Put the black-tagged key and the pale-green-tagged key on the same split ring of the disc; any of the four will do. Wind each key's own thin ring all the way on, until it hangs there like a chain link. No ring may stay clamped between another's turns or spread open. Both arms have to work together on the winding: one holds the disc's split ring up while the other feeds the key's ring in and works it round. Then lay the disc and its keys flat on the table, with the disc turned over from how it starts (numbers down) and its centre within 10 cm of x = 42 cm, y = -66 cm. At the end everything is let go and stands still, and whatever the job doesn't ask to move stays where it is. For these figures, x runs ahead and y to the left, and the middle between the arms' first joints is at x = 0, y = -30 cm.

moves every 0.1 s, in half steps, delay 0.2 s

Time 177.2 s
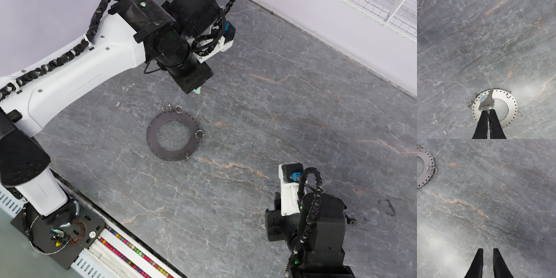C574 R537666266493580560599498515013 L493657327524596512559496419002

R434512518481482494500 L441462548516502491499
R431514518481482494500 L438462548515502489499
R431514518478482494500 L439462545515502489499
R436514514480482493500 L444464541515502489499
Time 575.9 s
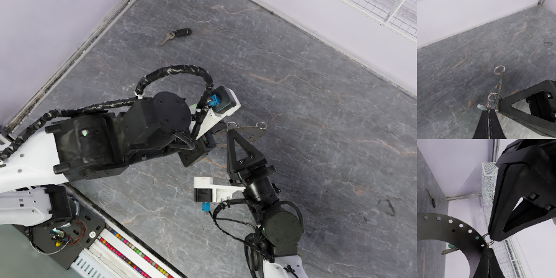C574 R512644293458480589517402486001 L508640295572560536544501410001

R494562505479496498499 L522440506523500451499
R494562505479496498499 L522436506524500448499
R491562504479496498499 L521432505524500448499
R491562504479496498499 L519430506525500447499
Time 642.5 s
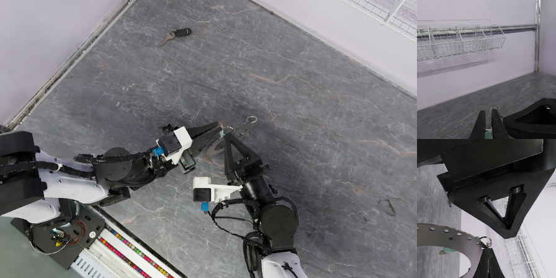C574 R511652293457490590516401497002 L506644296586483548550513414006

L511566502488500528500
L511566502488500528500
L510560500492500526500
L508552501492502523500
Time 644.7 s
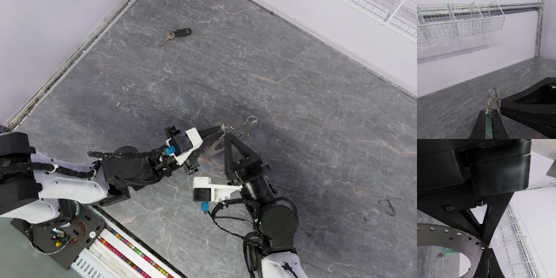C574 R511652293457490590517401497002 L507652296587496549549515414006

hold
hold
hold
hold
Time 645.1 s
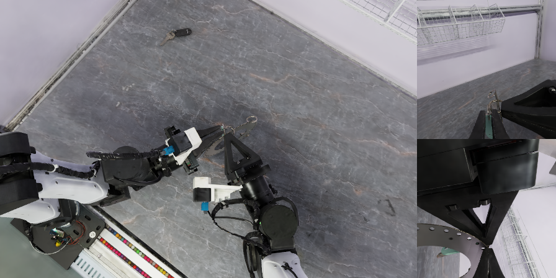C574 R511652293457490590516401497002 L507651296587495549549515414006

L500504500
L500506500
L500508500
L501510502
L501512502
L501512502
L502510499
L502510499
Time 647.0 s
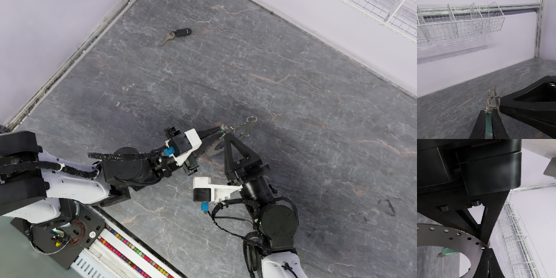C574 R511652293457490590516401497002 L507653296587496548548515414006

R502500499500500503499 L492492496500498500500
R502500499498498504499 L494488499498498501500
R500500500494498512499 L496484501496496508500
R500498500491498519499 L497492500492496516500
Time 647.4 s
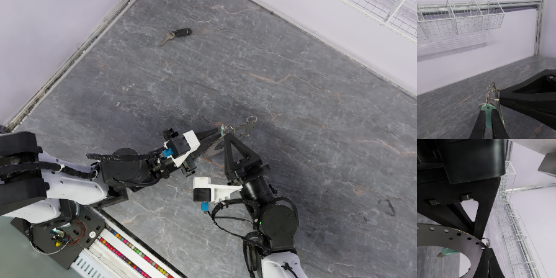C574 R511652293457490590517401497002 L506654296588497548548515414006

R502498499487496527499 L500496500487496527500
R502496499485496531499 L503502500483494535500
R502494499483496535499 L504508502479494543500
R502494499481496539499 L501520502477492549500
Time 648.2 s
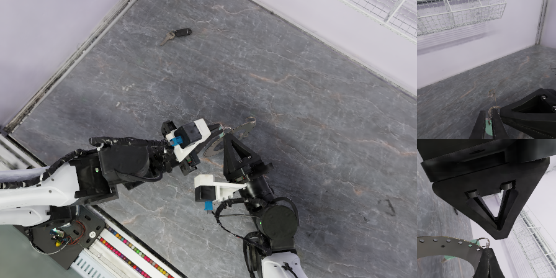C574 R511652293457490590541409509001 L507646295585519549547515413006

R503494500480496537499 L482520499481492546500
R503494500482496533499 L482514499485492541500
R503494500486498525499 L482514499488492534500
R503496500488498521499 L484514499490494527500
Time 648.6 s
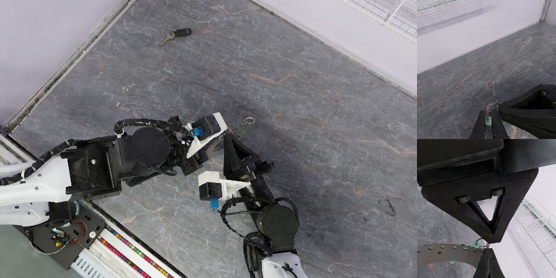C574 R511651293457489589556419518001 L507647295578540548546516413006

R503500500492500513499 L484514499494494519500
R504500502493500508499 L487506499497496512500
R504500502495500504499 L491498501499496508500
L494492502501496504500
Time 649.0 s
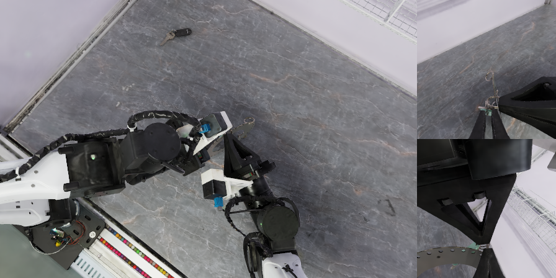C574 R511650293457489589563425521001 L506649295572551547545517412006

L497488502
L497490502
L497494502
L497496502
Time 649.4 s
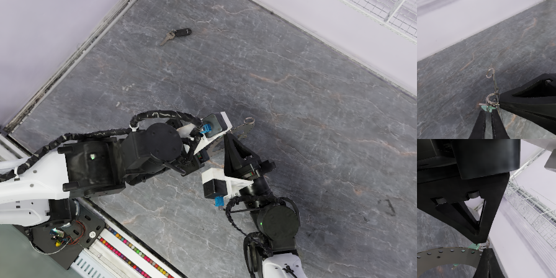C574 R511651293457490590564426523001 L505649294571553547545517412006

L498496501
L500494500
L500494500
L502496499
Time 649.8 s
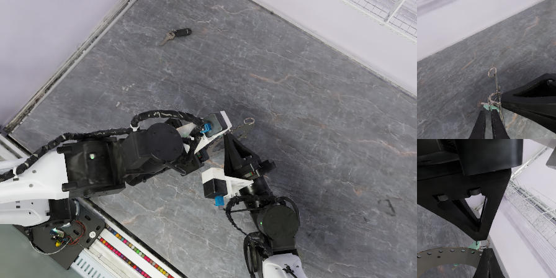C574 R511651293457491590564427523002 L505649295570553548546518413006

L502496499
L502496499
L500496500
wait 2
L501498502495502496500
L504502502491502494500
L505504504488504494500
L505506504484504492500
L506506505484504492500
L510506503483506490500
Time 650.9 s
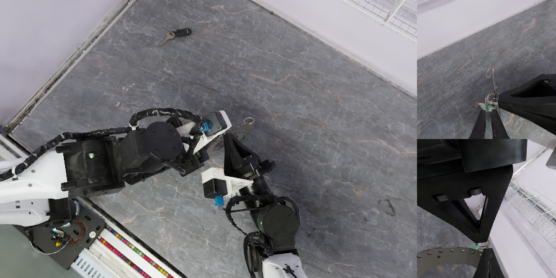C574 R510651293457491590564427523002 L505649294571553546545516412006

L510506500487506492500
L509506499491504494500
L507506500495504496500
L506506501
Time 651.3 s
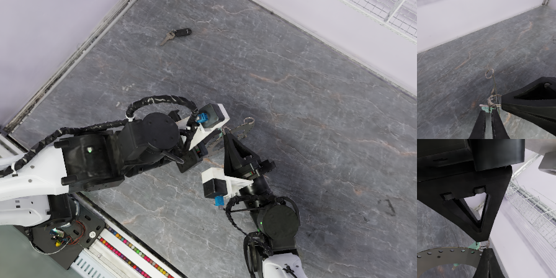C574 R510651293457491590564427523002 L505649295573554542545507411006

L504506502
L504508502
L504508502
L501510502
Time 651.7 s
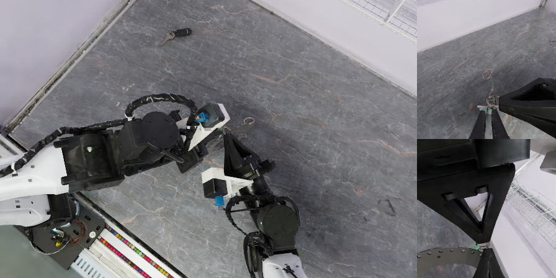C574 R510651293457491590564427523002 L506648295574553541545506411006

L500512500
L497510500
L497510500
L497510500
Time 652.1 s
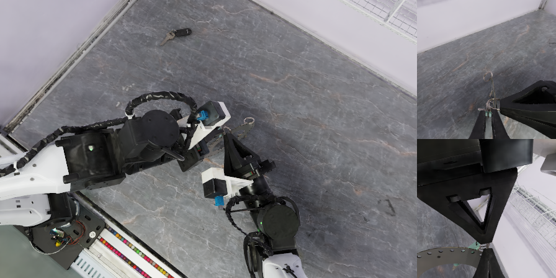C574 R510651293457490590564427523002 L506648295575553540544505411006

L497510500
L497506500
hold
hold
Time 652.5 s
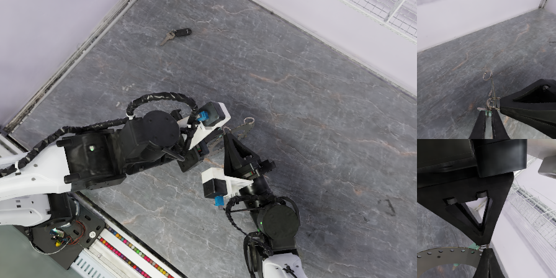C574 R510651293457490590564427523002 L506649295575553540544505411006

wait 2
L500502500
L501504502
L502506503
L502506503
L504504502
hold
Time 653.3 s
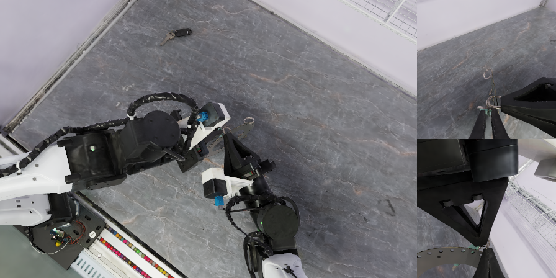C574 R510651293457490590564427523002 L506650295574554540545505411006

hold
hold
hold
hold
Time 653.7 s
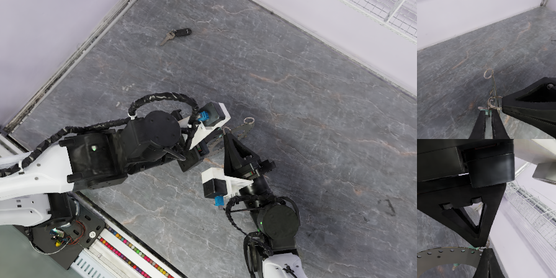C574 R510651293457490590564427523002 L506651296574554540545505411006

L503500498
hold
hold
hold
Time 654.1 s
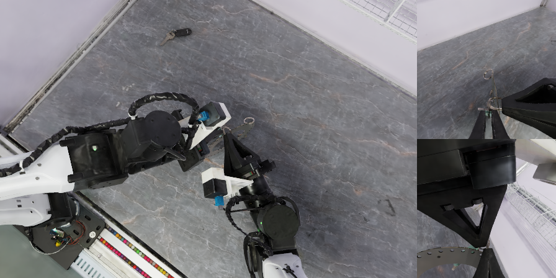C574 R510651293457490590564427523002 L506651296574554540545505411006

hold
L500498500500500500494
L500498500500500500494
hold
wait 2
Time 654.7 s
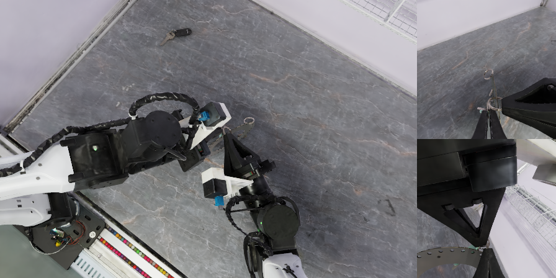C574 R510651293456490590564427523002 L506651296574554540545505411002

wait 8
L500492500
L500484500503500500498
L500476500
L497470500504502499498
L497466500506502498498
R500506500 L497462500508502497498
R500508500 L497458500509502496498
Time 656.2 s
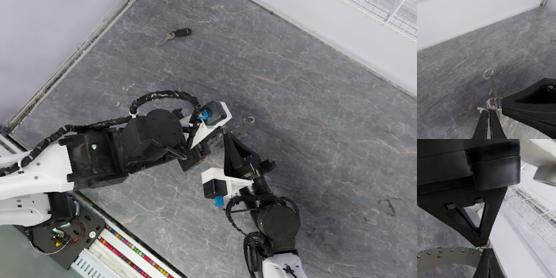C574 R510650293456489589564426522002 L506650296574554540544505411002

R501510502 L497452500509502496498
R501514502 L498452501513502491498
R501516502493502500499 L501452502515502484498
R501520502493502500499 L501452502519502479498
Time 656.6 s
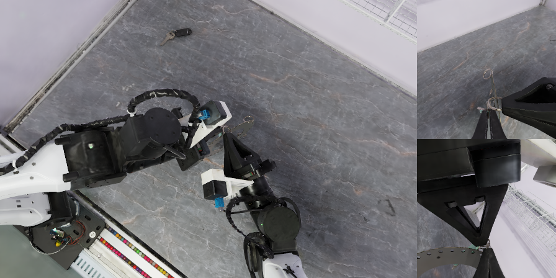C574 R510648293456487589564426521002 L506648296574555540544506410002

R502522503493502500499 L504454502521502475498
R501520502493502500499 L504460505521502475498
R504518502493502500499 L506456505522502472498
R504518502493502500499 L508450504523502471498
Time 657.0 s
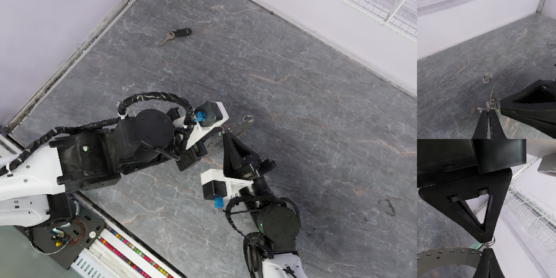C574 R510648293456487589564426521002 L506646295577549541543508410002

R503516500494502499499 L508446504524504468498
R503514500 L509442506522504466498
R501514502 L512440506521504465498
R501514502 L515438507523504463498
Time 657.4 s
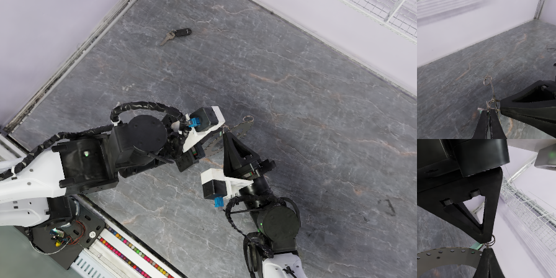C574 R510648293456488589564426522002 L506646295580543542542510410002

R500514500 L516436505522506462498
R500512500 L516434505523506461498
R499512498 L519432506522506459498
R496512498 L519430506522506459498
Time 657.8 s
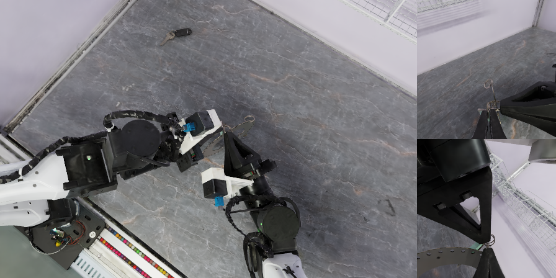C574 R511648293457488590564426521002 L507647296583534543542513410002

R496512498 L519428506523508456498
R493510498 L518428504522508459498
R489510495 L516428505522508459498
R489508495 L516426505520506460498
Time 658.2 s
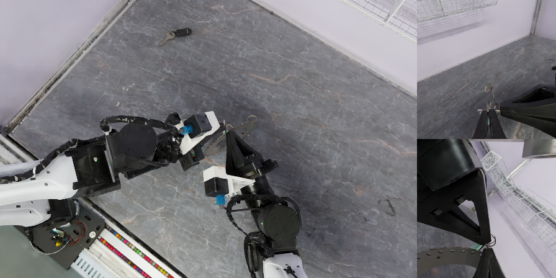C574 R512649294459489590565426520002 L508647296587526543541513410002

R489508495 L515428507520506460498
R486506495498494501499 L514426505519506459498
R482504493500492500499 L514424505519506459498
R481500491500492500499 L511422505519506461498
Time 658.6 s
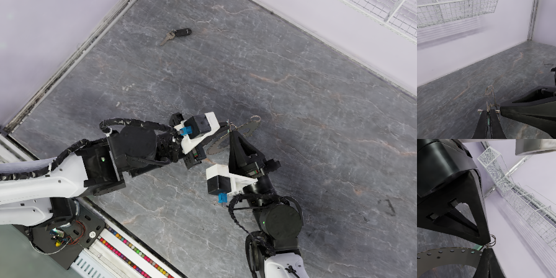C574 R513649294461489591565427519002 L510648297589521541539513409002

R480496493500490500499 L507418502518504464498
R479496491502490499499 L504416502518502467498
R479496491502490499499 L504416502516502468498
R479496491502490499499 L504416502516502468498
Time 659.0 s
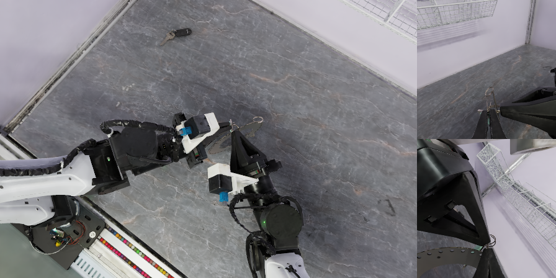C574 R514651294462490592565427519002 L511649297590516540538512408002

R480496493500490500499 L504416502516502468498
R480496493500490500499 L504418502518500470498
R480498493500490500499 L504420502516500471498
R480500493500490500499 L504422502513500471498
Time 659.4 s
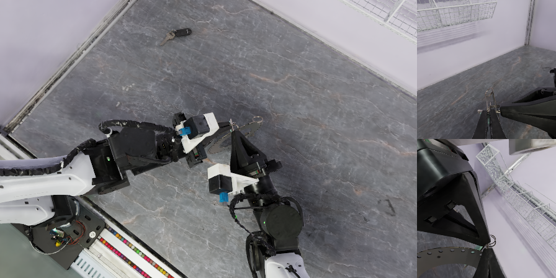C574 R514650294462489592566427518002 L511648297591515539537513408002

R480502493497490500499 L502424503513500471498
R480502493497490500499 L502424503513500471498
R480504493497490500499 L502424503513500471498
R480504493497490500499 L502426503513500471498
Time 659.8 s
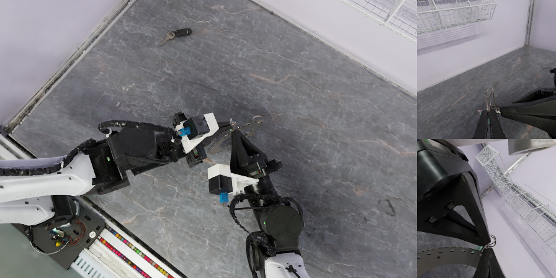C574 R514649294462488592566427518002 L511648297591514539537514408002

R480504493497490500499 L502428503513500473498
R481506494497490500499 L502430503513500473498
R478508494494490499499 L502430503511498475498
R478508494494490499499 L502430503511498475498
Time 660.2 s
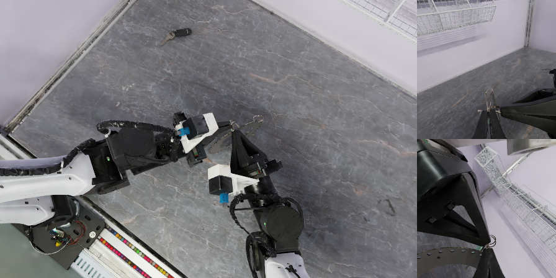C574 R514649294462487592566426517002 L511647297591513539537514408002

R479510495494490499499 L502432503511498475498
R479510495494490499499 L502432503511498475498
R479510495494490499499 L502432503511498475498
R479510495494490499499 L502432503511498475499
R479510495494490499499 L502434503511498475498
R479510495494490499499 L502434503511498475499
R479512495494490499499 L502434503511498475499
R479512495494490499499 L502436503509498476499
R479512495494490499499 L502436503509498476499
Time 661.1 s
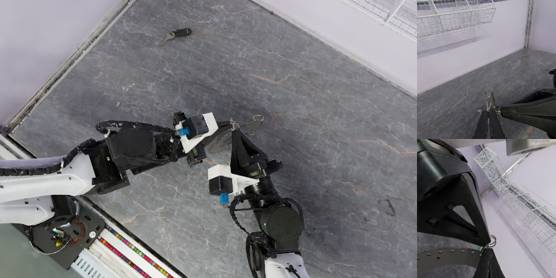C574 R514648294462487592566426516002 L511647297591512539537514408002

R479514495492490499499 L502436503511498477499
R479514495492490499499 L502438503511498477499
R479514495492490499499 L502438503511498477499
R479514495492490499499 L502438503511498477499
R479514495492490499499 L502438503511498477499
R479514495492490499499 L502438503511498477499
R479514495492490499499 L502438503511498477499
R479514495492490499499 L502438503509498476499
R479514495492490499499 L502438503509498476499
R479514495492490499499 L501438502508500477499
R479516495492490499499 L501440502509500479499
R479516495492490499499 L501440502509498479499
R479516495492490499499 L501440504509498479499
R479516495492490499499 L502440503509498479499
R479516495492490499499 L500500500500500500499
R479518495492490499499
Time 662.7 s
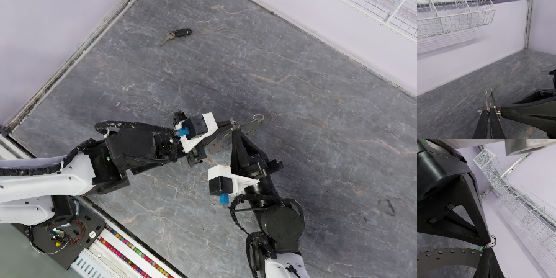C574 R515648294462486592566426515001 L512646297592511539537514408002

R479518495492490499499
R479518495492490499499
R479518495492490499499 L497502500
R479518495492490499499 L494504499
R479518495492490499499 L492508499
R479518495492490499499 L489510498
R479516495492490499499 L488512497
R482514496493492500499 L488510497
R485508496496494501499 L490506497
R488502497 L493500498
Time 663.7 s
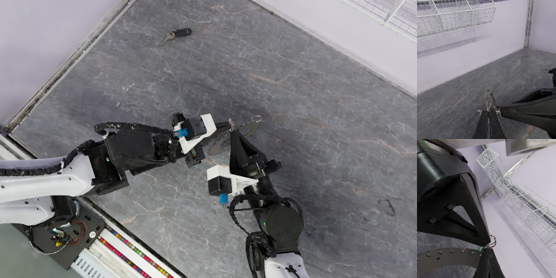C574 R514649294461488591565426518001 L511648297591512539537514408002

R490500497 L496496498
R492498496 L496494498
R492498496 L496494498
R492498496 L496494498
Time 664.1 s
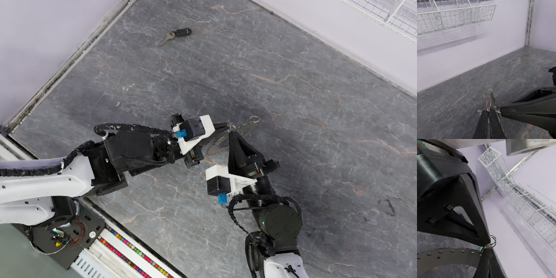C574 R513650294460489591565427520001 L510649297591513539537514408002

R492498496 L496494498
R493498498 L496494498
R493498498 L499494498
R496498498 L499494498
R496498498 L502494499
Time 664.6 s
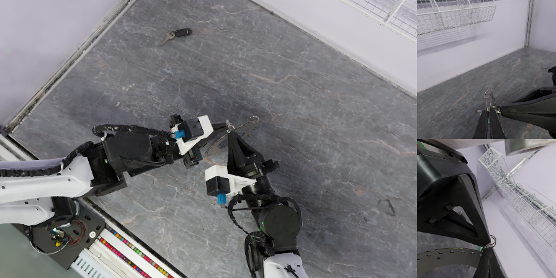C574 R513650294460489591565427520001 L510649297591512539538514408002

R496498498 L502496499
R496498498 L502496499
R496498498 L502496499
R496498498 L502494499
R496498498 L502496499
R496498498 L502496499
R496498498 L500496500
L502496499
L502496499502500499514
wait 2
R521476509508510501499 L500530497494502512491
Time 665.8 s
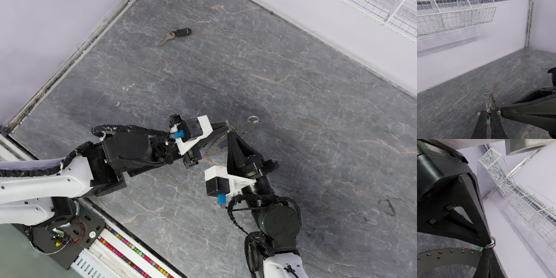C574 R510651293457491590564427524001 L509646297591508540538514409009

R567456528517528503499 L499566498489500523491
R575454532518532504499 L500574500487500527500
R559454526518530504499 L498574501487500527500
R538456522517524503499 L498572501487500527500
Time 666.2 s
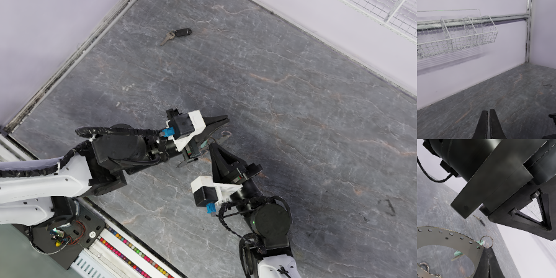C574 R504656290447497584560428535001 L510638297592498539539514409002

R527464517514520502499 L498566501489500523500
R521470515511516502499 L499554498491500519500
R515480511507512502499 L496540498493500515500
R509490506503506500499 L497522500496500508500
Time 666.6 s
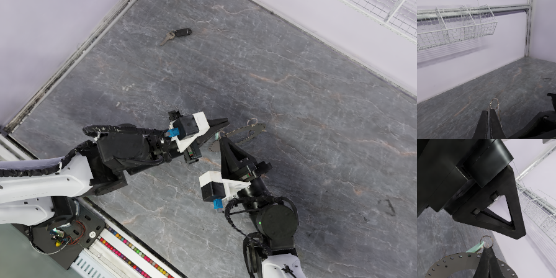C574 R509652292453492588563427527001 L510643297592505539538514409002

R504496502 L497508500
R500496500 L499506498
R500496500 L499504498498500501505
R500496500 L497504500498500501505
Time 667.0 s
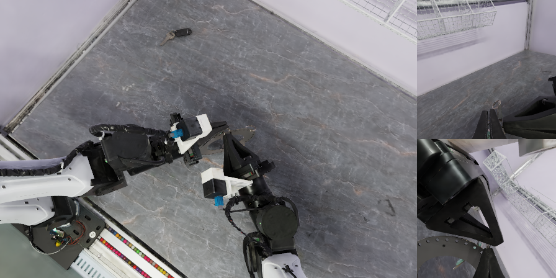C574 R510651293457490590564427523001 L510647297592509539538514408002

R499496498
R499496498
R497496500
R497496500
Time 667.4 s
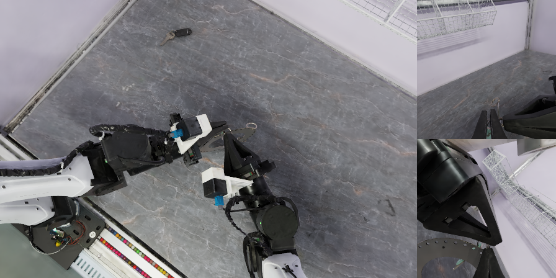C574 R511651293457490590564427523002 L510647297591509539538514409003

R499496498
R497496500
R497494500
R497494500
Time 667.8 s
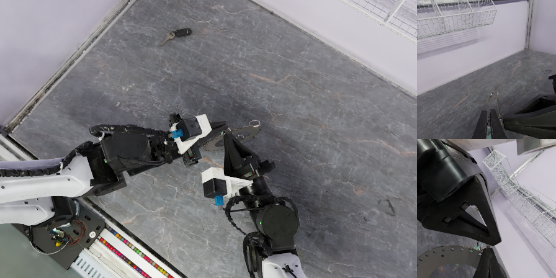C574 R511651293457491590564427523002 L509647297591510539538514409003

R497494500
R497494500
R499494498
R499494498
